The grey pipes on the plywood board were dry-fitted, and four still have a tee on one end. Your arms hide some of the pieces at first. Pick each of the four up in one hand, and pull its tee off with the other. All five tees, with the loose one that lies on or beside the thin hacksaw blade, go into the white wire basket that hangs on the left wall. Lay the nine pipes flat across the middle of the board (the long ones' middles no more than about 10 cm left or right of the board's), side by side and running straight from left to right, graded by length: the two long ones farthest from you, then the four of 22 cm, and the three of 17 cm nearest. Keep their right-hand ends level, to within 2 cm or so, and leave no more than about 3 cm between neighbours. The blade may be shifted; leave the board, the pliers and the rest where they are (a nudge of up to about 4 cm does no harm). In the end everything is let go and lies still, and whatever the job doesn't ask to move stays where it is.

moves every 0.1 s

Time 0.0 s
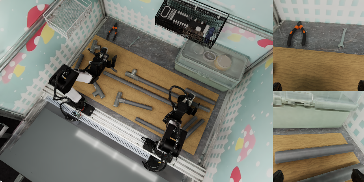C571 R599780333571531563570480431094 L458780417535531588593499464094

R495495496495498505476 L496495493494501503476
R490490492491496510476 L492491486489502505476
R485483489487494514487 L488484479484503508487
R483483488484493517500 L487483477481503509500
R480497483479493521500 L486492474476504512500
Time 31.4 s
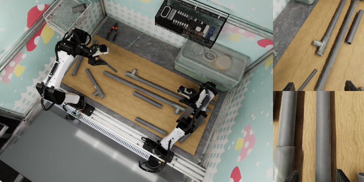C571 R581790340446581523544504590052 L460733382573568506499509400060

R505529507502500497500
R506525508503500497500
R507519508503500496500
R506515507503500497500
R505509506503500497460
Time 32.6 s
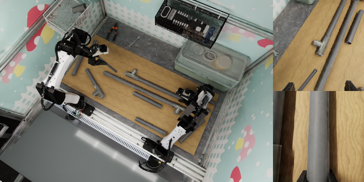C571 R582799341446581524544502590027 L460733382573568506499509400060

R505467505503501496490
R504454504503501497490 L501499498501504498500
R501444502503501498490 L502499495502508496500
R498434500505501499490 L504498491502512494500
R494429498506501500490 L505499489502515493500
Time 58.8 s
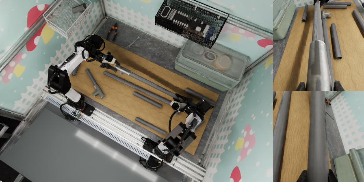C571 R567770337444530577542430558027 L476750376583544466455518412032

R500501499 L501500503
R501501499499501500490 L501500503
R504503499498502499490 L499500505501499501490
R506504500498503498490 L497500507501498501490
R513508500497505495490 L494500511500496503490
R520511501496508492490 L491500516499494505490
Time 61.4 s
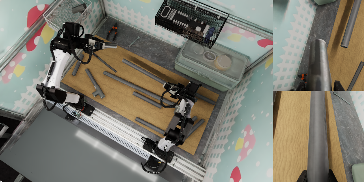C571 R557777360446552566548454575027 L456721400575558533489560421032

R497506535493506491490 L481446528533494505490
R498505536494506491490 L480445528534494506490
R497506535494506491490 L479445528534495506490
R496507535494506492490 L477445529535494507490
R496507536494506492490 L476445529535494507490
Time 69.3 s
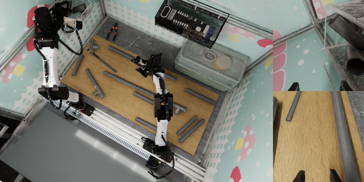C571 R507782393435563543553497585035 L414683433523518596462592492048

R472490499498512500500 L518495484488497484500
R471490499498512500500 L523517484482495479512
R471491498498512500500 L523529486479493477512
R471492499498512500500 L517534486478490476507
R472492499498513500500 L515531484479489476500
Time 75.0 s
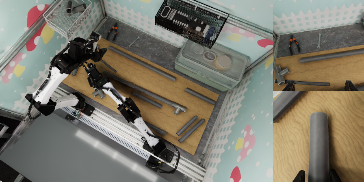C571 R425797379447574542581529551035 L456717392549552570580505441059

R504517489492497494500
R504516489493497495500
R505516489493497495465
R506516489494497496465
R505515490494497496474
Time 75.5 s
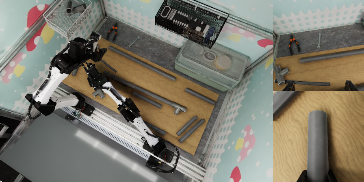C571 R424798379449576540581528551027 L456717392549552570580505441060

R505515490494497496474
R505515490494497496474
R514502492495501498490
R522490495495504499490
R522488494495505499490
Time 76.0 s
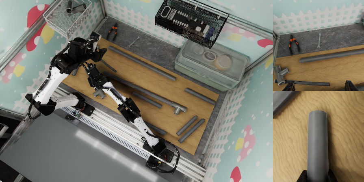C571 R426798378449576539581529551027 L456717392549552570580505441060

R530480495496510500490
R538473494497515502490
R545465491498519504490
R544459494501522506490
R539452498504523509490
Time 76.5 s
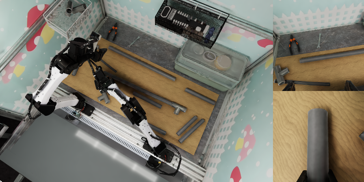C571 R440798371456581539588531535027 L456717392549552570580505441060

R534446501506523510490
R531440503508523512490
R530435504510523513490
R531435504510523513490
R534437503510524512490
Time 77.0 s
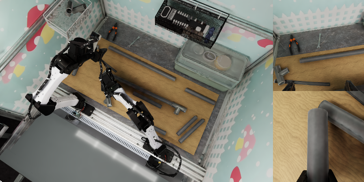C571 R454789366463579548593535514027 L456717392549552570580505441060

R534440503510524512490
R535442501509524512490
R535443500509523512490 L504502488500502499500
R536443499509523512490 L509503476501505498500
R537444498509524511490 L512503464502507496500
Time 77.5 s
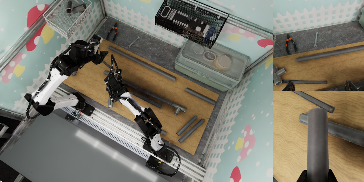C571 R467778362471576558591541492027 L459719387552552568577505437060

R538446497509524511490 L511499461503506494500
R539449495508524510490 L510498462503504494500
R542452493507524510490 L511498465502503494500
R543453493506524509490 L511500467502503494500
R544454492506524509490 L509502468502502494500
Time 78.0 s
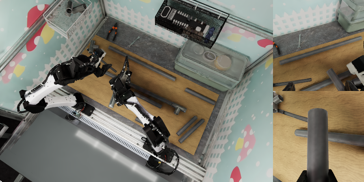C571 R479766358480572567583548472027 L465720368564547560567503426060

R544455491506524509490 L509501467502502494500
R544457489505524509490 L508499467502501493500
R545459488505523508490 L508498469502500493500
R545459487505523508490 L508499470502499493500
R546460486505524507490 L508500471502499493500
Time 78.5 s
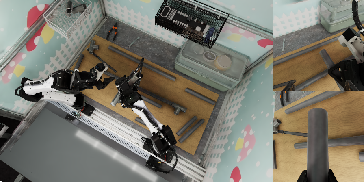C571 R493756354492570571570554454027 L470721350575541552557502418060

R546460486505524507490 L508499471502499493500
R546460486505524507490 L509499471502499493500
R545457487506524508490 L510498471502500493500
R545452487508524508490 L511500470502500493500
R544450487509524509490 L511500469502500493500
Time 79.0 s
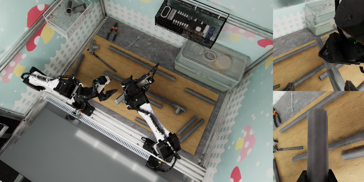C571 R507749349506572570554556438027 L475722334582534546548501412060

R534457490509518507490 L506498482502498494500
R532461490508517506490 L506497485501498494500
R529464490507516505490 L506497486501499495500
R530464491507516505490 L507498482501500495500
R525465493508513504490 L505499488501500496500
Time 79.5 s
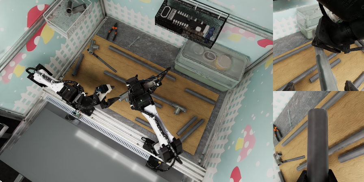C571 R516743346514572568541558430027 L478723325586530542544500410060

R523467492509512504490 L506500494501499497500
R521468492509511504490 L508500498501498498500
R520468493509510504490 L509500497501499498500
R520467495509510504490 L508500498
R518468495509509503490 L507501498
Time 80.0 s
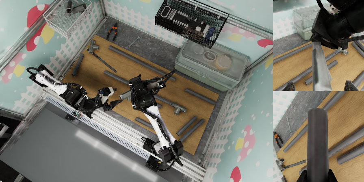C571 R520740344517572567534559427027 L482724322586528542544499410060

R518469495509509503490 L507501498502500499500
R517470494509509503490 L507502498
R517470494509509503490 L507502499
R515471495509508502490 L505501500
R513472496509506502490 L503501501
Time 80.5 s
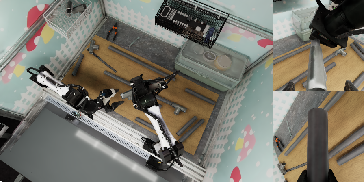C571 R522738344520573566530559425027 L484724321587526542544499410060

R511474497509505502490
R511475497509505502490 L501501502
R510474497510505502490 L501502501
R510475497509505502490
R508477498509504501490
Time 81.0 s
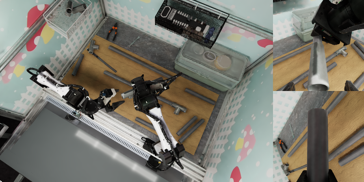C571 R524736343520571567528562426027 L484724321587526542544500410060

R505485500506503501490
R502495502503502500490
R500500503
R499501503
R498502503
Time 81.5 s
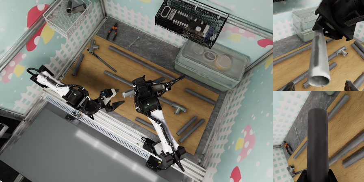C571 R525731342522567571526566429027 L484724321587526542544500410060

R498502503
R498502502
R499503501
R499503501
R499503501
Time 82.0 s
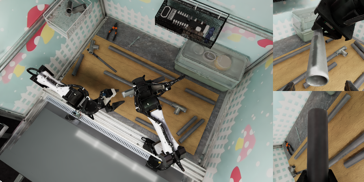C571 R525731343522567571525566430027 L484724321587526542544500410060

R499503500
R499502500
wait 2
L496499501500501499500
L494497502500502498500
L500500504
L508501504500502499500
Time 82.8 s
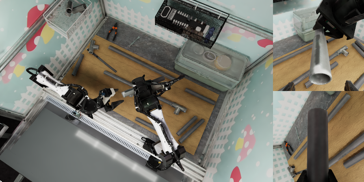C571 R525732343522567571526566429027 L484725323587526543544501410060

L516503504
L520504503
L520503501499503499500
L518500500499503498500
L515498498499504497500
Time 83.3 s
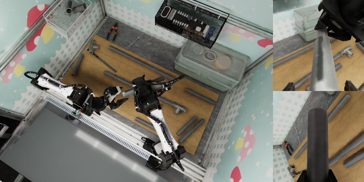C571 R525732343522567571526566429027 L489728326585528544545503411060

L513497498499504497500
L509496497499503497460
L506496496499503497460
L504496495499503497460
L503495497499502497469
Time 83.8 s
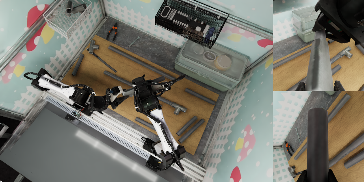C571 R525732343522567571525566429027 L491729326586527543544503410033

L503495497498502497469
L503495497498502497469
R500501499 L502495497498502497490
R501501499 L502495497498502498490
R504501500499501498490 L500494496497502497490
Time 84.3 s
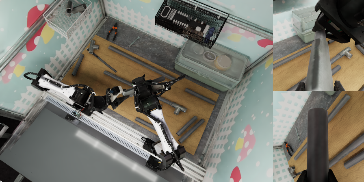C571 R525732343523567571525566429027 L492729326586527543544502410033

R507501500499502498490 L499494496497502497490
R515500500500505495490 L497493494495503497490
R524498500500509491490 L494492493494504496490
R535496500501513488490 L493492491492504495490
R544495499501517484490 L492492489491505495490
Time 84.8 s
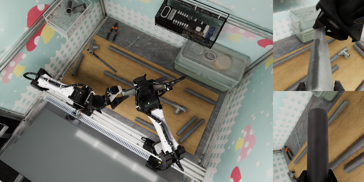C571 R530731343529565570523566429027 L491728326588527540542499409033

R546494497500518483490 L492493489491504495490
R544494495499518482490 L492495490491503496490
R543492493499517482490 L492497494492502497490
R543489490499517482490 L491498495492501498490
R530495489499506484490 L484496502494498497490
